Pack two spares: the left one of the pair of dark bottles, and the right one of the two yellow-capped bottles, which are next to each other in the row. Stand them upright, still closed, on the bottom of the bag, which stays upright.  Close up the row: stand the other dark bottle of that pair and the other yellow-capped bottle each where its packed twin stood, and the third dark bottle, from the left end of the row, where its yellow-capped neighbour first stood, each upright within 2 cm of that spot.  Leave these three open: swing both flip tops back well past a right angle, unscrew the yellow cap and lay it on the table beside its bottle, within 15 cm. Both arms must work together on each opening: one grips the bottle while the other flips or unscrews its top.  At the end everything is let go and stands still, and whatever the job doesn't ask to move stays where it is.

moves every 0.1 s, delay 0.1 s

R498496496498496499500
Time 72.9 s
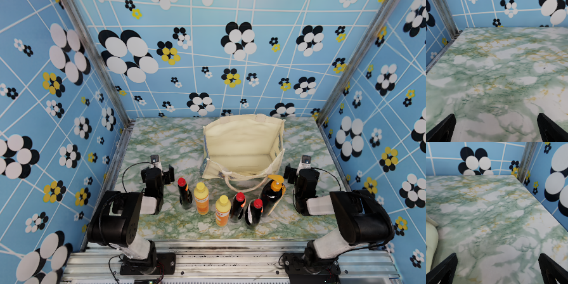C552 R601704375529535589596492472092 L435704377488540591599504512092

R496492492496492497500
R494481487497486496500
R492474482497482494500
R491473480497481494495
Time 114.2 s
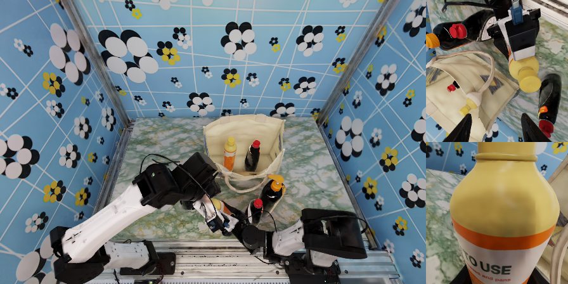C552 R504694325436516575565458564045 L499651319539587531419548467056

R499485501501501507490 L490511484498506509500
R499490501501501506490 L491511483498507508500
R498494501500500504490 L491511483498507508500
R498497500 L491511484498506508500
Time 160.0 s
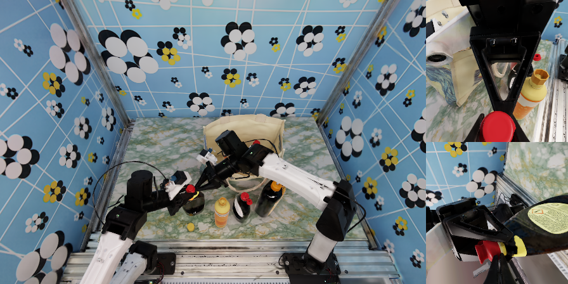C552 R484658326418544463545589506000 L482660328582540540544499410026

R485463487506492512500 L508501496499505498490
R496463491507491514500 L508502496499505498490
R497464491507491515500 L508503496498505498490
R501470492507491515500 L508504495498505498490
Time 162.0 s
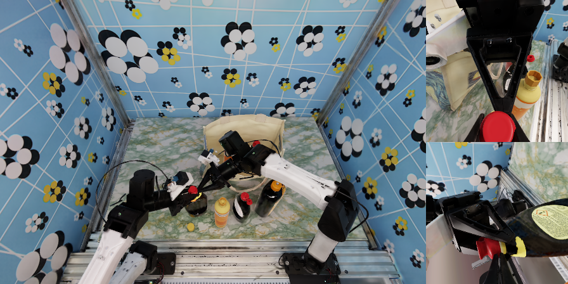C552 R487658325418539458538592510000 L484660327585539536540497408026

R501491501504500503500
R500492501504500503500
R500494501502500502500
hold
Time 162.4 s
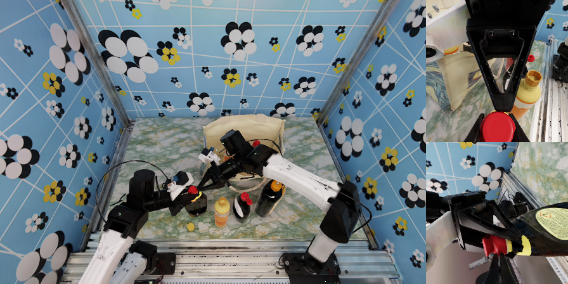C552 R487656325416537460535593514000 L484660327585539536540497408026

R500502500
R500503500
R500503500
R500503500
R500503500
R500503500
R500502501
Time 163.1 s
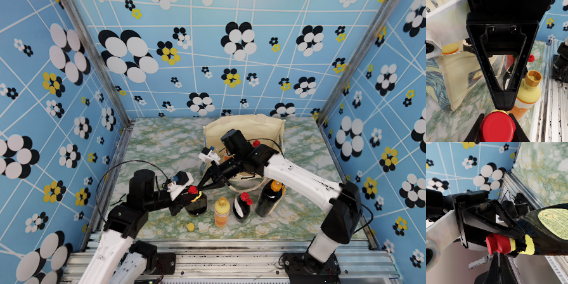C552 R487655325416537460534593514000 L484660327585539536540497408026

R500503501
R499502501
R499503501
R499503501
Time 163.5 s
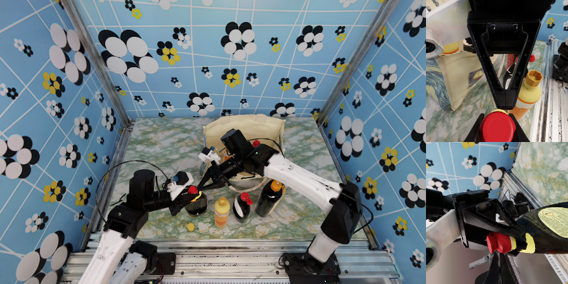C552 R487655325416537460535593514000 L484660327585539536540497408026

R499503501
R500502501
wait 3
R500500503
R500500505
R499500504
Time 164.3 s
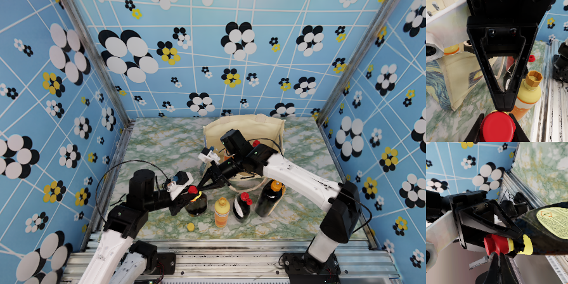C552 R487656325416538460535593513000 L484660327585539536540498408026

R499500502
R496500500
R492501498
R487500495
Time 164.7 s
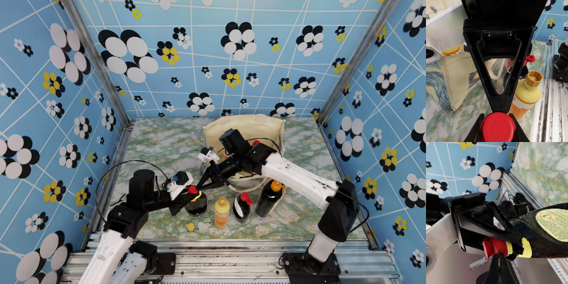C552 R486656326417538460536592513000 L484660327585539536540498408026

R483498494
R481493493
R478487491504499503500 L501498499
R478481490504498504500 L502497499
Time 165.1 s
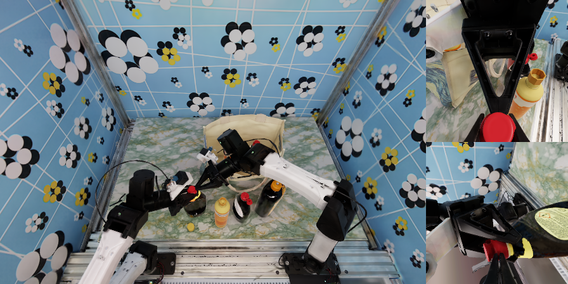C552 R484657326417539461538592510000 L483661327583541537542497409026

R479480488504497503500 L503495499502502498490
R482482490503498502500 L504495499503502498490
R487487492 L504495499503502498490
R505494501 L503496499502502498490
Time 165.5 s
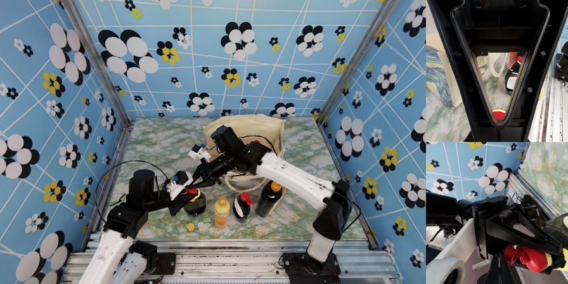C552 R479649323416536459533593514000 L483661327584540537542498409026

R517498508
R518500509 L500503499
R520503508 L499504499
R520505506 L499504500
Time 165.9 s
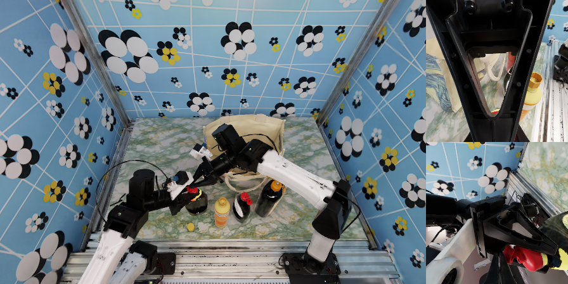C552 R481649325417537459536593512000 L484660327585538536540499408026

R519507503 L499504500
R516503499502498501500 L499504500
R512500496503498502500 L499504500
R510499495503498503500 L499504500
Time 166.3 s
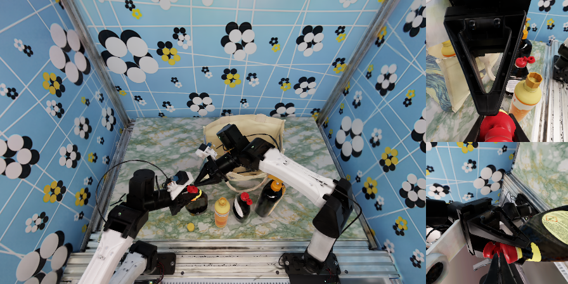C552 R485653328417539460538592511000 L484660327585538536540499408026

R509502495503498503500 L499504499
R509501497503499503500 L499504499
R507499498504499504500 L499504500
R505497498505499505500 L499504500
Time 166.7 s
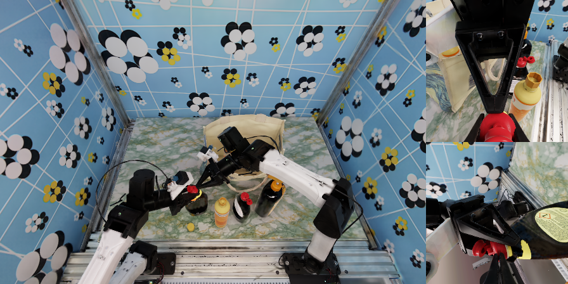C552 R486656327418539459539592509000 L484660327585538536539498408026

R503496497505499505500 L499503500
R503494497505499505500 L500502500
R503492497505499504500
R503491497504499504500
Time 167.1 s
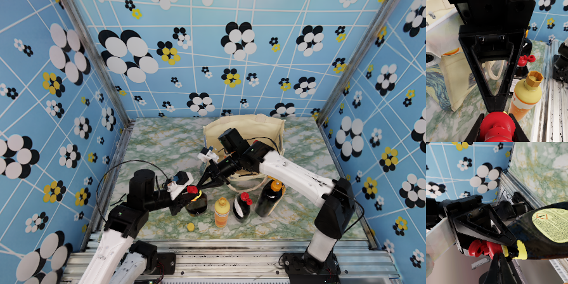C552 R486658327418539459538592510000 L484660327585539536540498408026

R503491497504499504500
R504491497504499504500
R504491497504499504500
R503492497504499503500
R502495498503499502500
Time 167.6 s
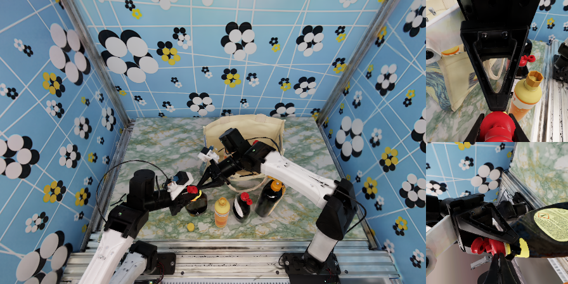C552 R487656327417538459536592512000 L484660327585539536540498408026

hold
hold
hold
hold
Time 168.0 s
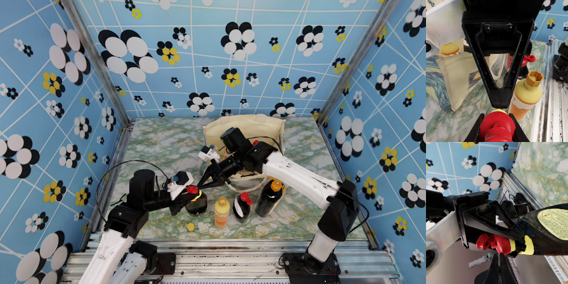C552 R487655326417538459535593515000 L484660327585539536540498408026

hold
R495502498
R490502496
R485501495
R481500494
R478498494499502499500
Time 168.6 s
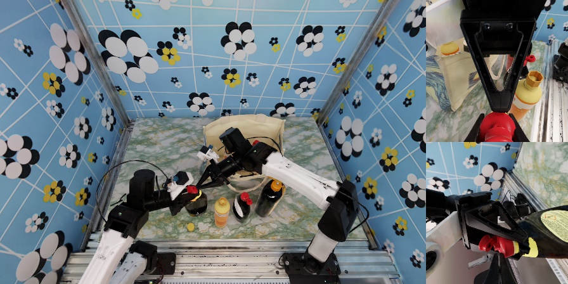C552 R486655325417537459533593515000 L484660327585539536540498408026

R476495497500503499500
R475497499500504499500
R473499500500503499500
R473506499
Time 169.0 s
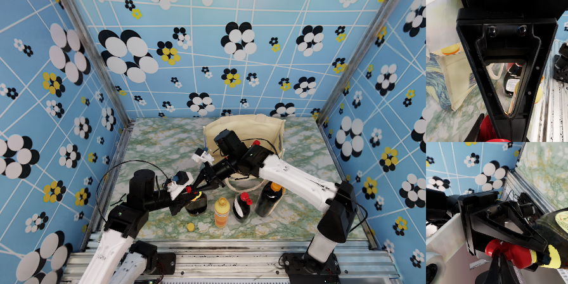C552 R481653322417537459534593515000 L484660327585539536540498408026

R473513498
R475518498
R478522497 L500498500
R482522499499502497500 L500497500
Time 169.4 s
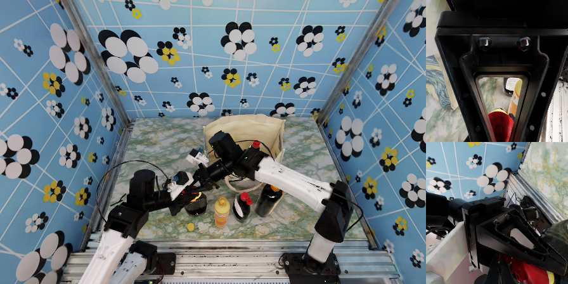C552 R476654321416535460532593516000 L484661327584540536541497409026

R486520499498502496500 L501497500
R489519499498502495500 L502496500
R491519500498502495500 L501496501
R501508503497502494500 L500497502
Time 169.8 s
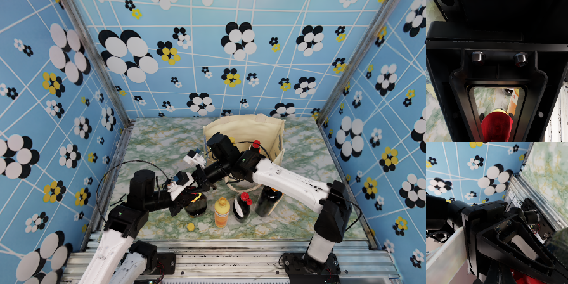C552 R475654321415535460530594517000 L483661327584540536540497409026

R511497507496501494500 L501497501
R516492508496501494500 L501496500
R527489511497500495500 L501498501
R535488515498500497500
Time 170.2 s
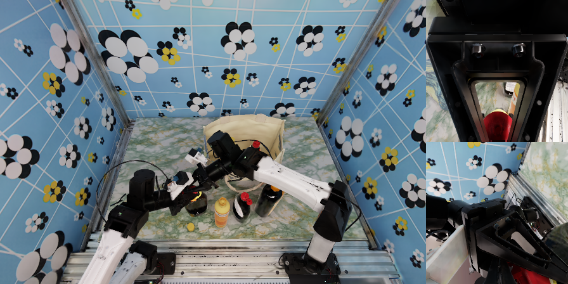C552 R477653322416537460533593515000 L484660327585538536540498408026

R535487513 L500502499
R531472508503500503500 L499503499
R526457502507500508500 L499503499
R522447500510500511500 L499503499
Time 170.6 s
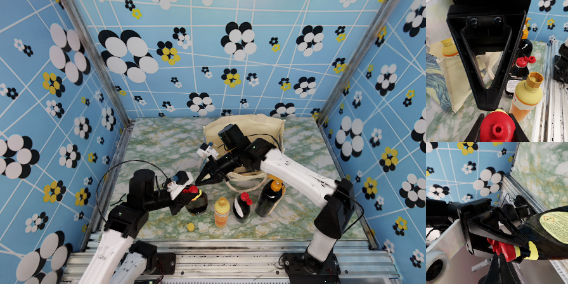C552 R486652329416539462537592512000 L484660327585538536540499408026

R521442501511501513500 L502506504499500501490
R522444505512503512500 L504509509500500501490
R522447506511504511500 L505511514502501502490
R517459504509502509500 L505510513503501501490
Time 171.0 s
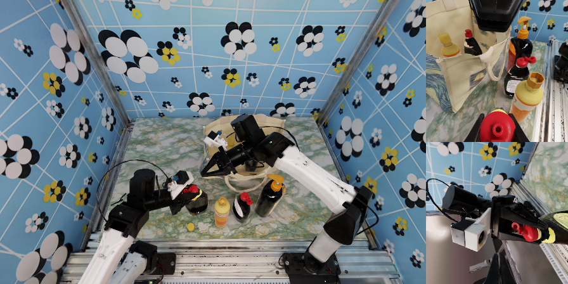C552 R491638330411533468528594521000 L484660328585538536540498408026

R511472500506501506500 L507515515503501501490
R506485498503500503500 L510518515504502501490
R504490499 L511518516504502501490
R504490499 L508517511504502501490
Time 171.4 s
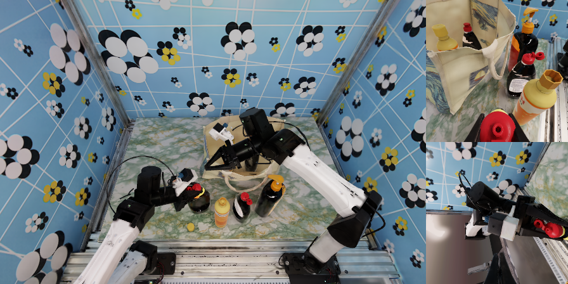C552 R494632331409531471524594525000 L487667332585540534538497408026

R504490499 L504514507504501501490
R504490499 L502511503503501500490
R503492499 L502510501
R502495498 L502510500
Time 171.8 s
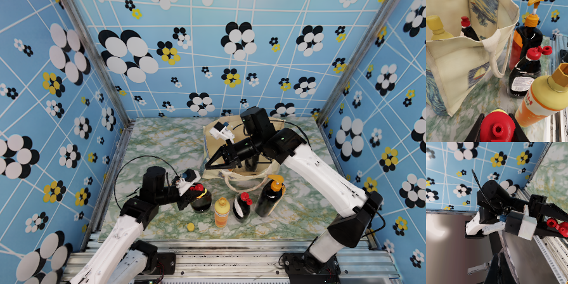C552 R494630331409530471523594526000 L488671334585540533537497407026

R501497499 L502510499501501501490
L502510499
L502510499500501501490
L501509500
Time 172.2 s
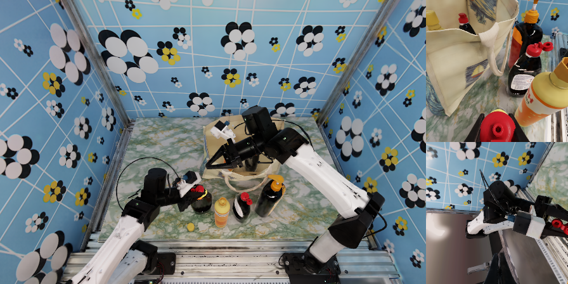C552 R495629330409530471522594527000 L489674334586540532536497407026

L501507500
L501505500
L501504500
L500504500
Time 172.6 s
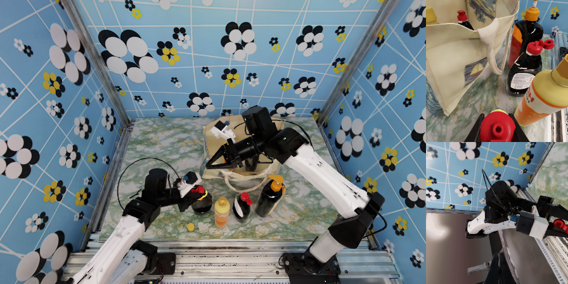C552 R495629330409530471522594527000 L489675334586541532536496407026

L500504500
L500504500
L500503500
hold
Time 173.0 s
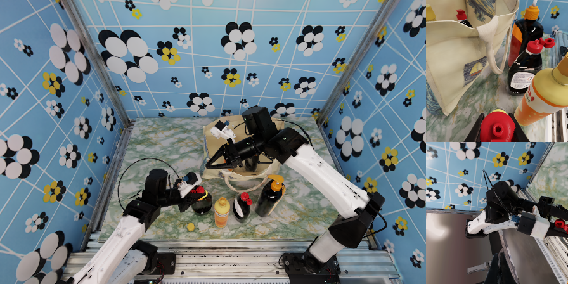C552 R495629330409530471522594527000 L489676334586541532536497407026

hold
hold
hold
hold
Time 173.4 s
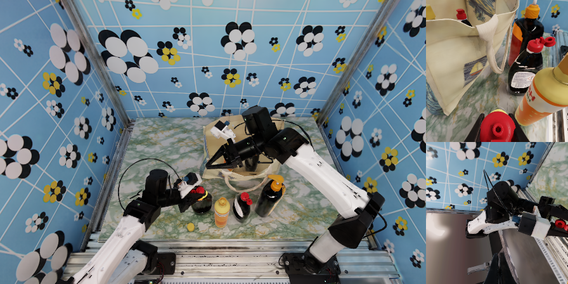C552 R495629330409530471522594527000 L489676334585541532536497407026

hold
R500501500500500500540 L500504500
R500500500500500500540 L501508500
R500501500500500500540 L501509500
R500500500500500500540 L501508500
R500500500500500500540 L500503501500500500540
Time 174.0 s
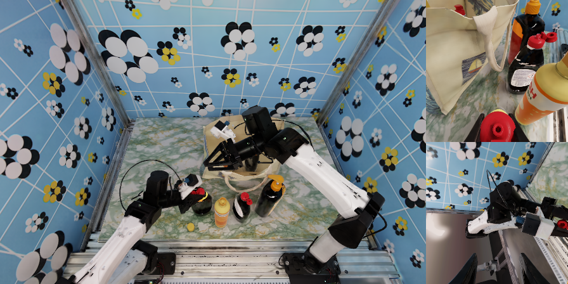C552 R495629330409530471522594527056 L489678334585542531536497407026

R500500500500500500526 L500499502501500500540
R500501500500500500510 L499501500499500501532
L498509497495499502500
L497512495493499503500
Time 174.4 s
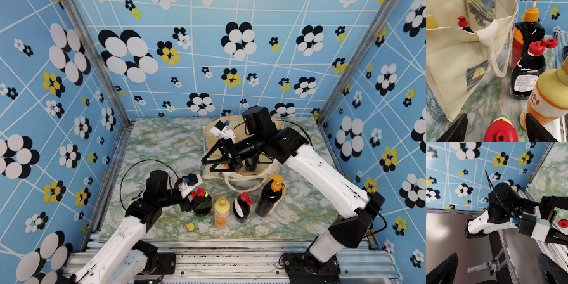C552 R495629330409530471522594527091 L490675335587537534535503406065

L497513495492499503500
L496514494492499503500
L490512489491500503500
L485509485491501503500
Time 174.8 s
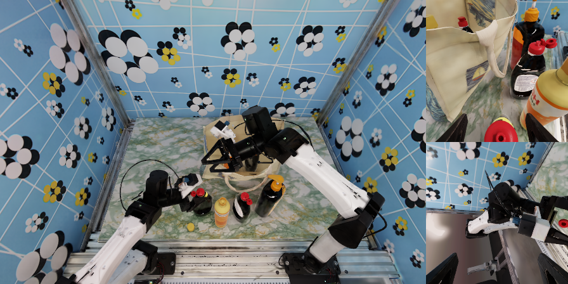C552 R495629330409530471522594527091 L490676335587538533535502406065

L481503481493503503500
L480498480495505502500
L480497479496505501500
L481498479496505501500
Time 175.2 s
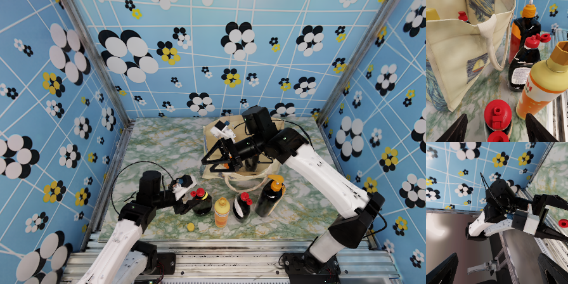C552 R495629330409530471522594527091 L484675332586540532535501406065

L482497479497505500500
L482494479498505499500
L483489480498503498505
L484485479497502496505
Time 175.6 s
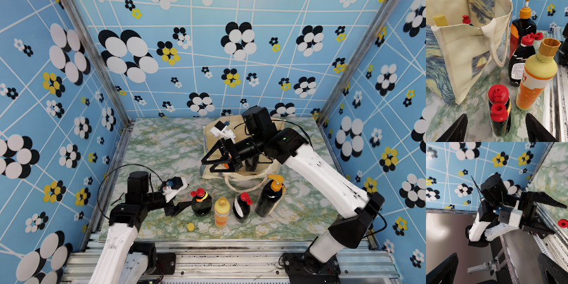C552 R495629331409530471522594527091 L477671329586539533535504406066

L493480485500502496524
L501479490502502496522
L506481495503502496512
L506483498503501497500
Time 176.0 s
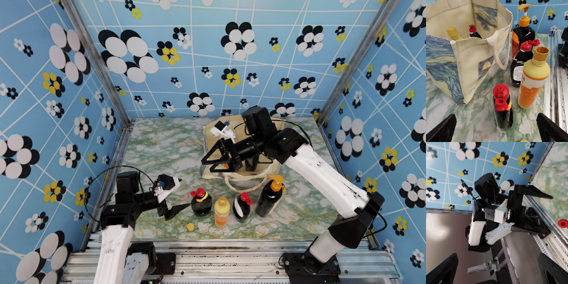C552 R495629331409530471522594527091 L473664328586536536536509407091

L504488500501500497500
L506491499501501498500
L507494498501502498500
L508495497501503498500
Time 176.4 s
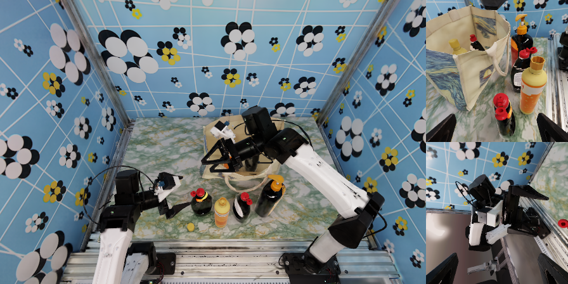C552 R495629331409530471522594527091 L475660328587533536534513407091

L507496499502502499500
L507497499501502499500
L507498499501502499500
L505500500500501500500
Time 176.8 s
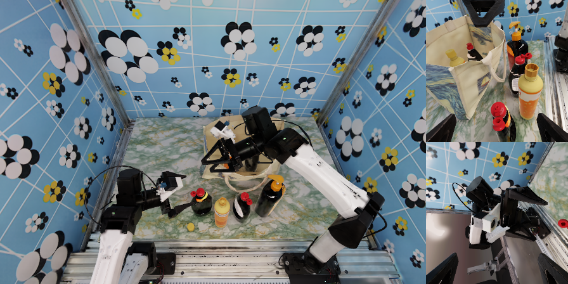C552 R495629331409530471522594527091 L478657327589530534530517406091

L502502500
L500504500
L499505501497498500500
L499505500497498500500
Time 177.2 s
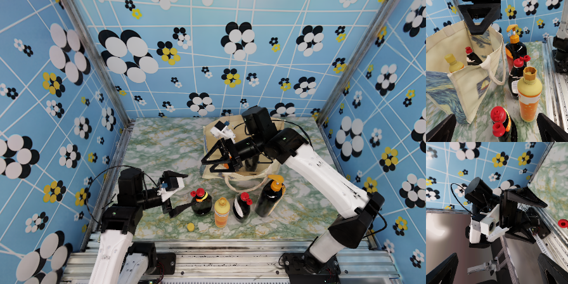C552 R495629331409530471522594527091 L479656327590529533528519406091

L499505500497498500500
L499506500497498500500
L499507500496499500500
L500507500497499500500
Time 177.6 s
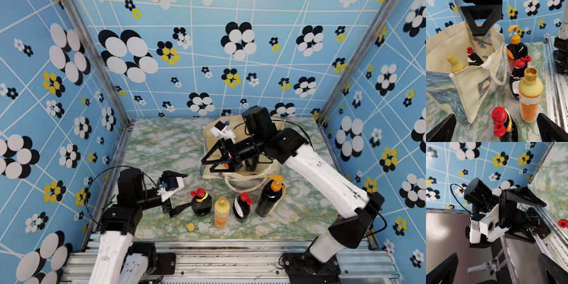C552 R495629330409530471522594527091 L479655327590529534529519406091

L500506500
L500505500
hold
hold
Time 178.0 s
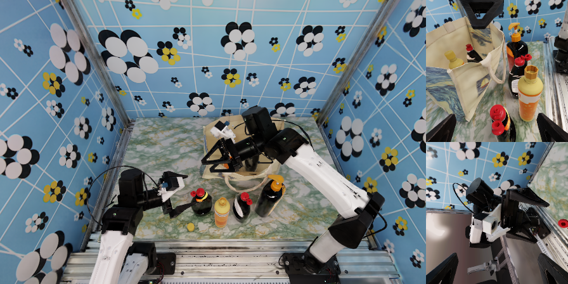C552 R495629330409530471522594527091 L479657327589530534530517406091

hold
hold
hold
hold
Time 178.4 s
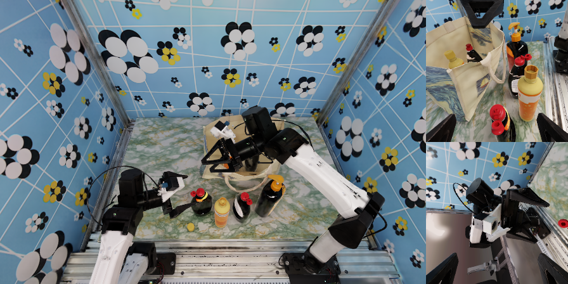C552 R495629330409530471522594527091 L479657327589530534530517406091

hold
hold
hold
hold
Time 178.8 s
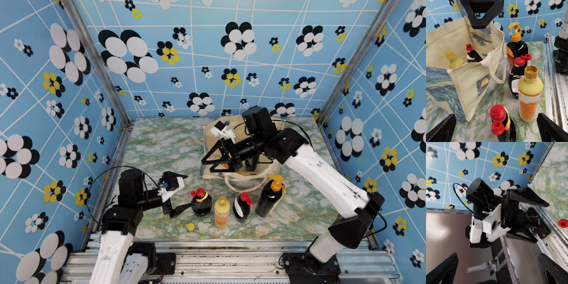C552 R495629330409530471522594527091 L479657327589529534530517406091

hold
hold
hold
hold
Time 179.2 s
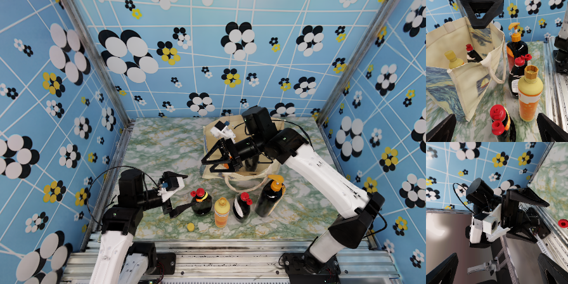C552 R495629330409530471522594527091 L479657327589529534530517406091

done
